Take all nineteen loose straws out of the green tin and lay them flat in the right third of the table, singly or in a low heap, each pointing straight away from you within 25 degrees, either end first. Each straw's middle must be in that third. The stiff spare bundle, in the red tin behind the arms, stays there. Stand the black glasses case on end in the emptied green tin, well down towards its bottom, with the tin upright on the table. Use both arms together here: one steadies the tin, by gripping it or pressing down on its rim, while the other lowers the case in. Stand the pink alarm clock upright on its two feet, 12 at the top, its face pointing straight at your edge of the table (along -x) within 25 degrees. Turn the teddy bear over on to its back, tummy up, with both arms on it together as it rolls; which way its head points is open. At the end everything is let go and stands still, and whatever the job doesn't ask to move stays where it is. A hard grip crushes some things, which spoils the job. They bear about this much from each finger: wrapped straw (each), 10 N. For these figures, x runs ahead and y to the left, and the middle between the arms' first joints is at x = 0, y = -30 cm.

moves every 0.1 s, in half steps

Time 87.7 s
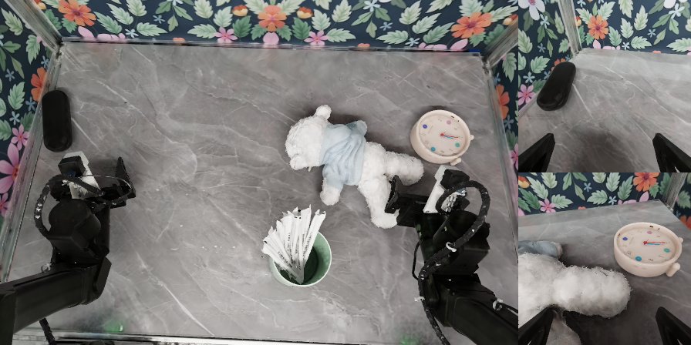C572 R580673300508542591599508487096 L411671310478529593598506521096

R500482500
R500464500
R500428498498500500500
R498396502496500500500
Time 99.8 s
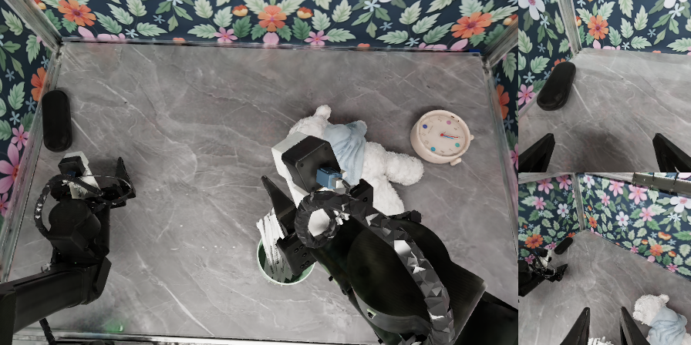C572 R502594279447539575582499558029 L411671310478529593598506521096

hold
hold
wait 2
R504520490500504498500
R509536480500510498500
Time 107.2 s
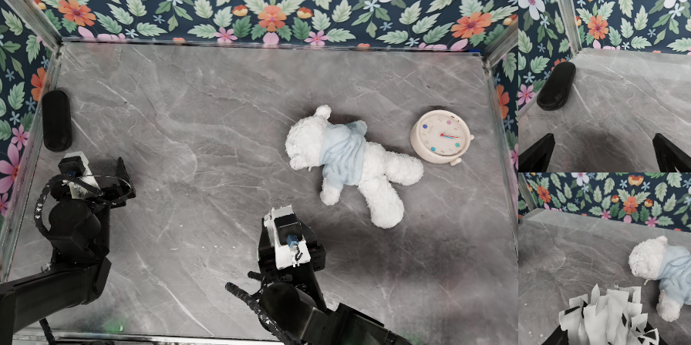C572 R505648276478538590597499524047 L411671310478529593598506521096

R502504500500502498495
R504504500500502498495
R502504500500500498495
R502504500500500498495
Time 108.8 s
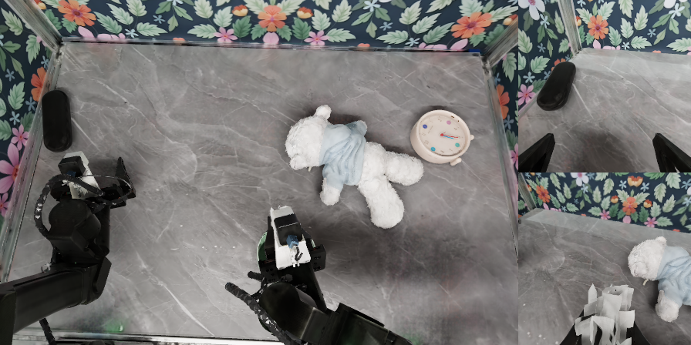C572 R505648276478538590597498524029 L411671310478529593598506521096

R500504500498500500495
R500504500498500500495
R500504500498500500508
R500504500
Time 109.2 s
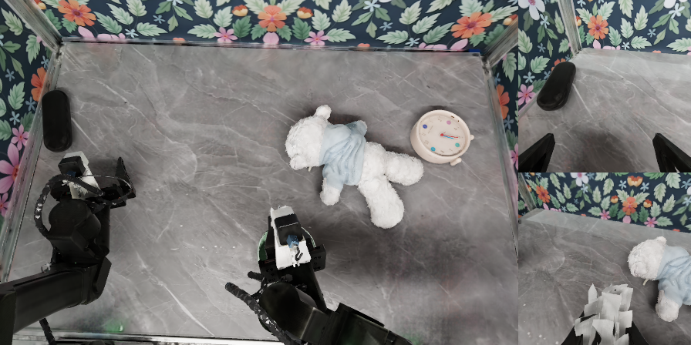C572 R505648276478538590597499524027 L411671310478529593598506521096

R500504500
R500504500
R500504500
R500504500
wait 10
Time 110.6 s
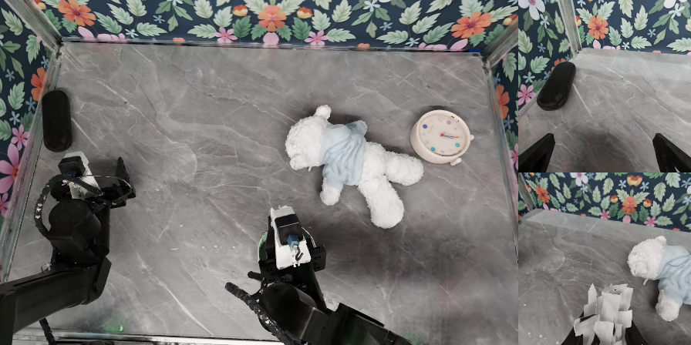C572 R505648276478538590597499524027 L411671310478529593598506521096

R500490500
R500478502
R498470504
R498460504
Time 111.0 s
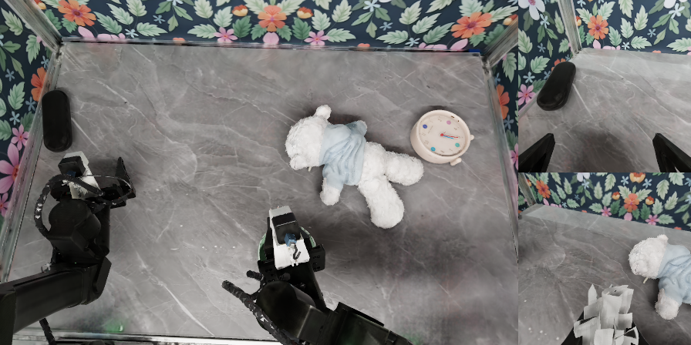C572 R505648276478541588597497525027 L411671310478529593598506521096

R500460506
R500460506506502506500
R500460508508504508500
R500460508510504509500
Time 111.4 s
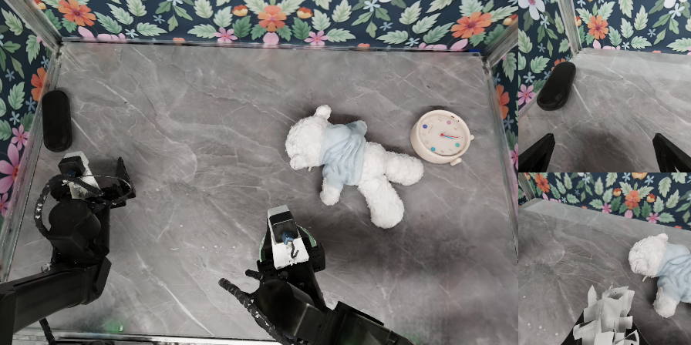C572 R505648276479543588596495526027 L411671310478529593598506521096

R500460508510504509500
R500460508510504509500
R500460508510504509500
R500462508508504510500
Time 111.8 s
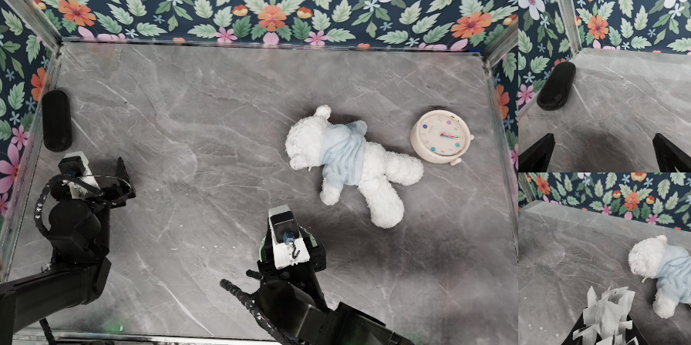C572 R505646276478542588597496526027 L411671310478529593598506521096

R498470508508504508500
R498482506506502506500
R500494504
hold
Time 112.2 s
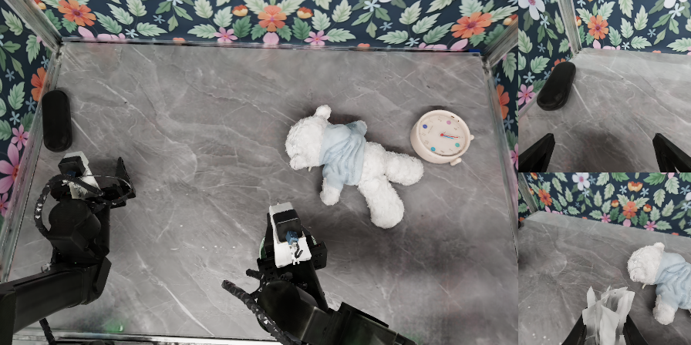C572 R504643277478538590597498524027 L411671310478529593598506521096

hold
R502506498
R502506498
R502506498
R502508498
R502508498
R502506498
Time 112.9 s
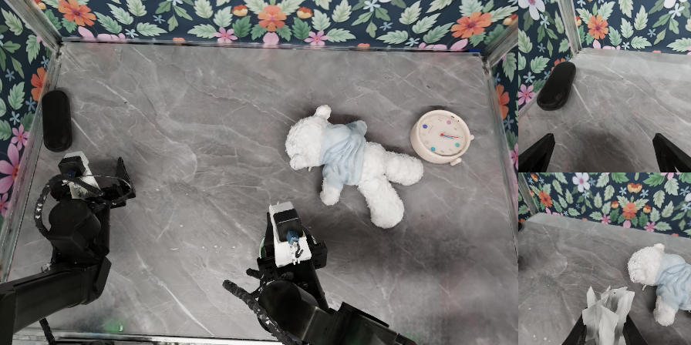C572 R504642277478538590597499524027 L411671310478529593598506521096

R502508498
R502508498
R502506498
hold
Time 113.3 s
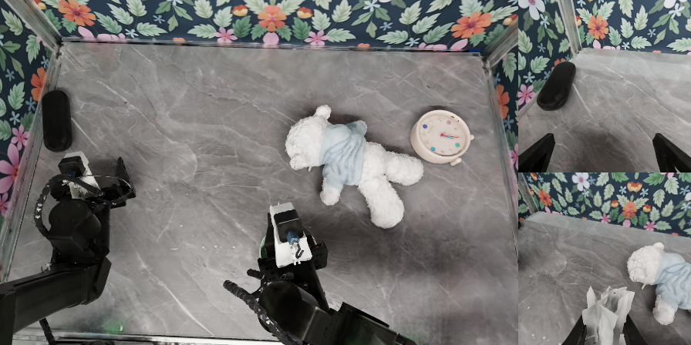C572 R505643277478538590597498524027 L411671310478529593598506521096

hold
hold
R500502500498500500507
hold
hold
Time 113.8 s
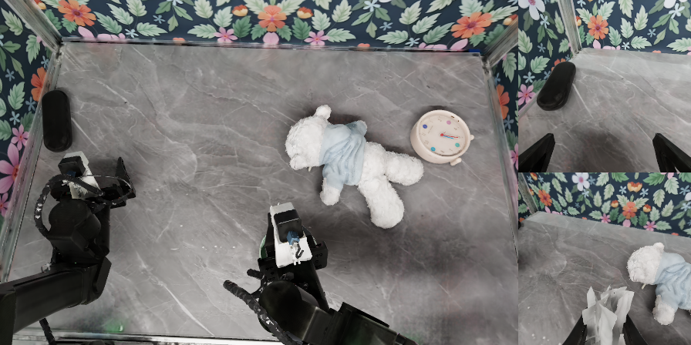C572 R505643277478538590597498524026 L411671310478529593598506521096

hold
hold
R498492500
R498480502
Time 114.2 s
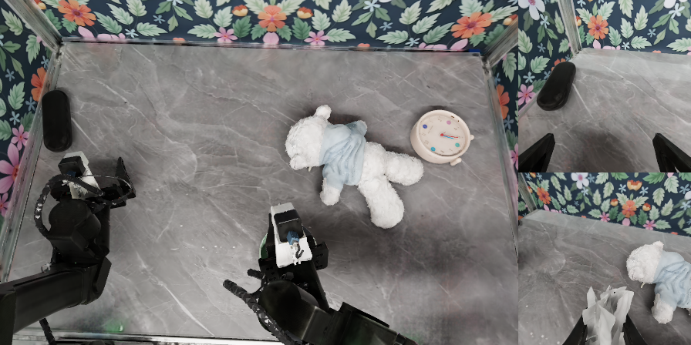C572 R505644277479539590597497524026 L411671310478529593598506521096

R494456504
R492430508
R490428508502498506500
R492440506
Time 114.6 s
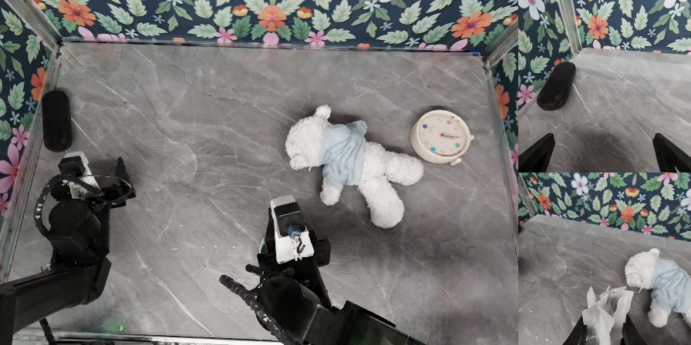C572 R505636278479538590597498524026 L411671310478529593598506521096

R494468502
R494484500
R494488500
R492486502
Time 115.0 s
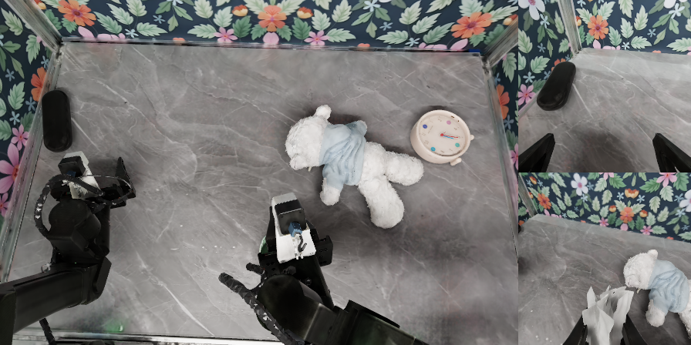C572 R505635278479540589597497524026 L411671310478529593598506521096

R492484502
R490482502
R492484502
R494490502
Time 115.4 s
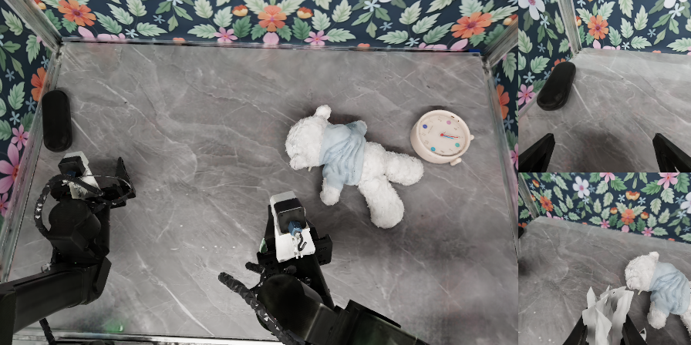C572 R504633278478539589597498524026 L411671310478529593598506521096

R496496500
hold
hold
R498484502
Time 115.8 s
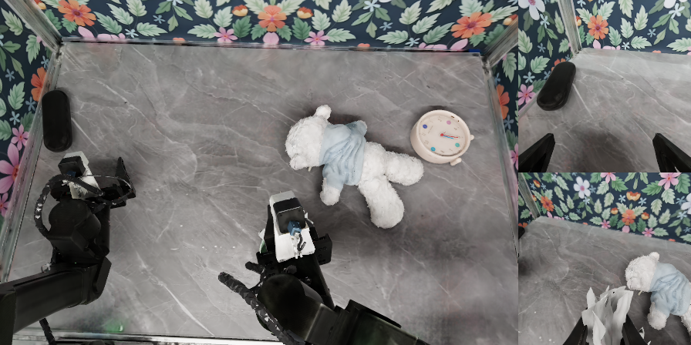C572 R504633278478539589597498525026 L411671310478529593598506521096

R498468504
R498430508
R499404512
R501386514
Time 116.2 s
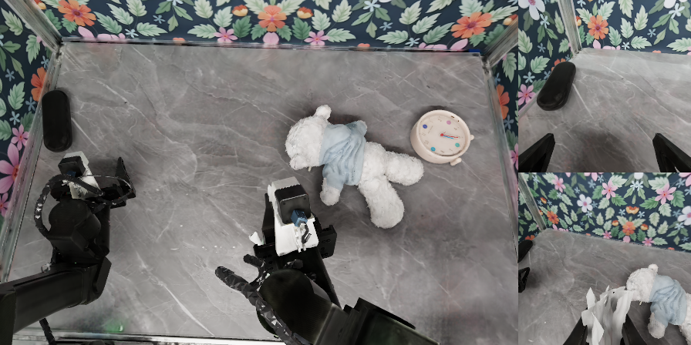C572 R503618280476535591597503525025 L411671310478529593598506521096

R501390512496500490500
R501410512491500484500
R499426512489500481507
R500460508487500479500
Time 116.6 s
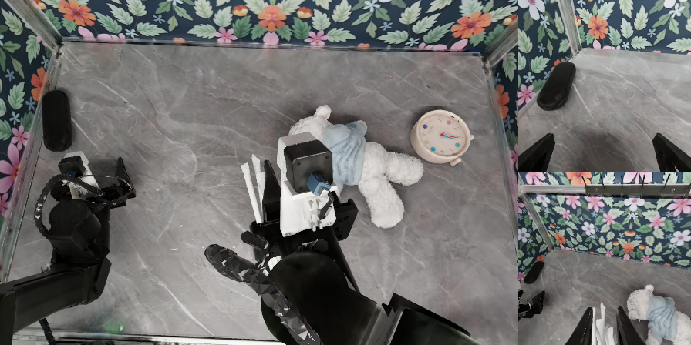C572 R502593283475531592597506524023 L411671310478529593598506521096

R500486506487500479500
R502522502487498479507
R498538502489498481500
R496542500491498484500
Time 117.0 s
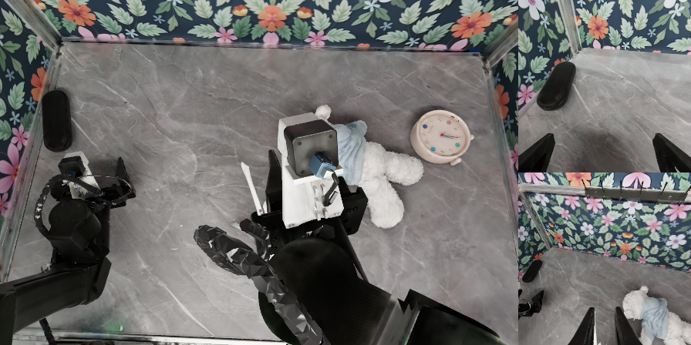C572 R503589283477535591597503524020 L411671310478529593598506521096

R494536502491500486507
R494534502493500488500
R492532502494500490500
R494526502496500492507
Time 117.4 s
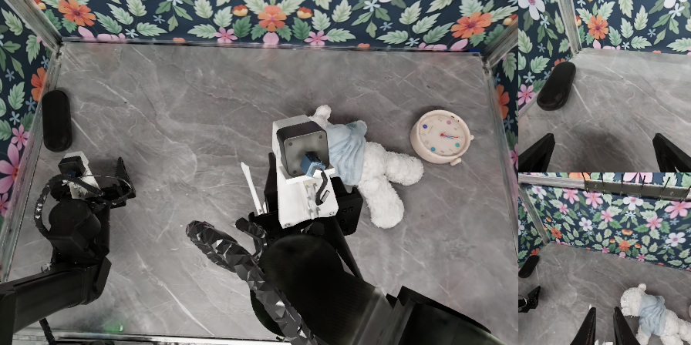C572 R503591283478537590597500524017 L411671310478529593598506521096

R496518500
R498514500
R500510500498500498507
R500508502
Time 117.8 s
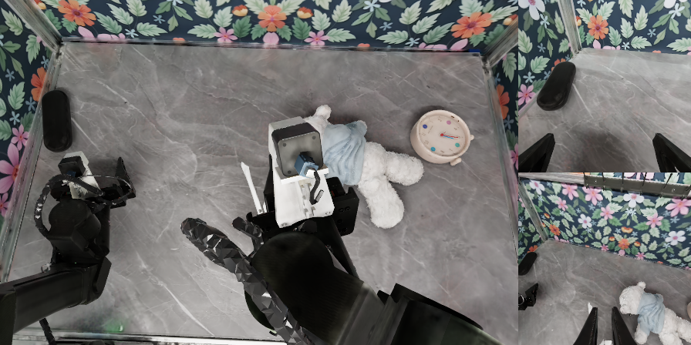C572 R503593283478539590597498524014 L411671310478529593598506521096

R500504502
R498502500500500500507
hold
hold
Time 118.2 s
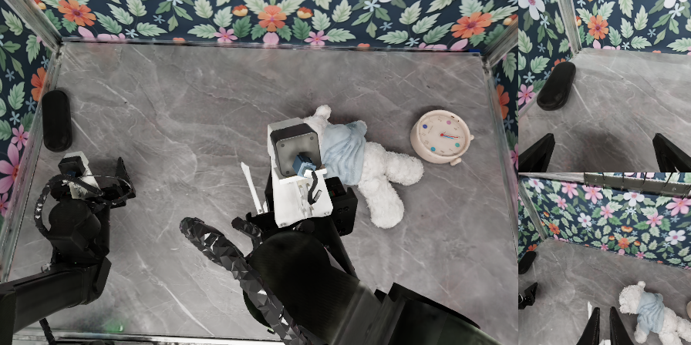C572 R503593283479539590597498524011 L411671310478529593598506521096

R500498500500500502507
hold
hold
R500498500500500502507
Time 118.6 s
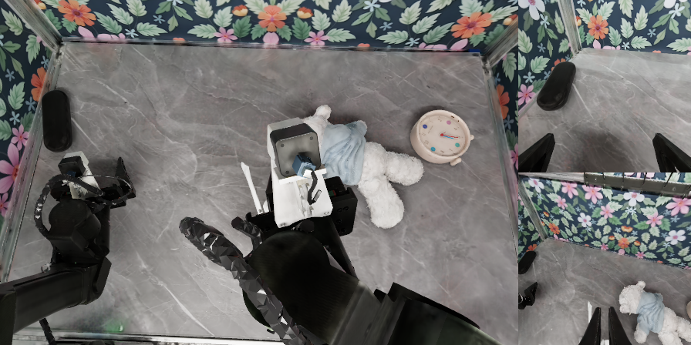C572 R503594283479539590597498524008 L411671310478529593598506521096

hold
hold
R500498500500500502507
hold
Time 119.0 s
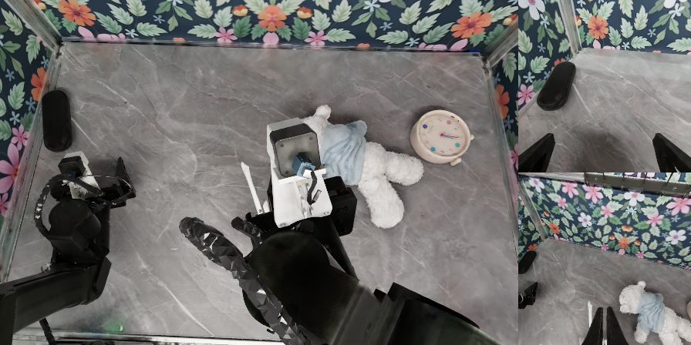C572 R503594283478539589597498524005 L411671310478529593598506521096

hold
R500498500502500500507
hold
hold
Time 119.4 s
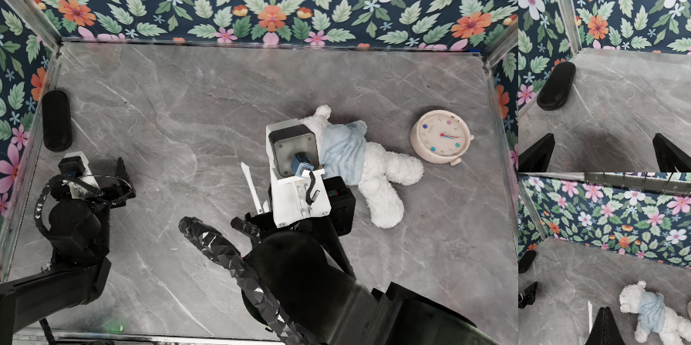C572 R502594283478539589597498524002 L411671310478529593598506521096

R502494500502500502507
R502492500
R502494500
R502494498500500500507
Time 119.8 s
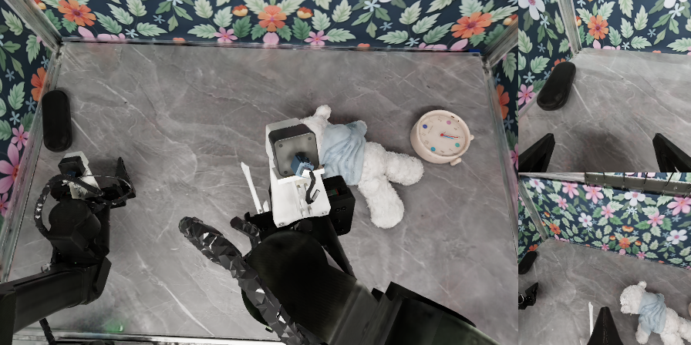C572 R502594283478539590597498524000 L411671310478529593598506521096

R502496498
R498512500490500496490
R496530500482498495500
R484568501461496488514
R474606501443494483509
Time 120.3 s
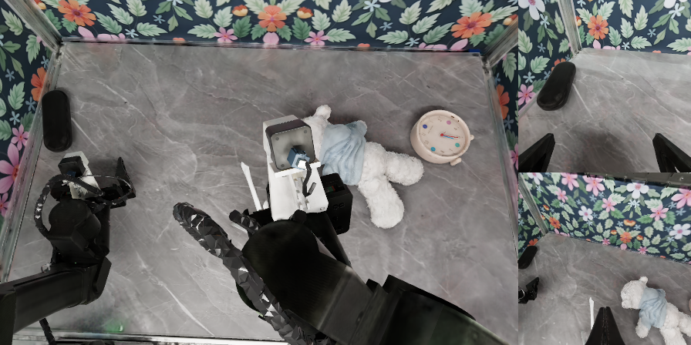C572 R501597284478546586597499525006 L411671310478529593598506521096

R468632498429494477521
R471648489423492476513
R477648483419492476518
R483646481419492476510
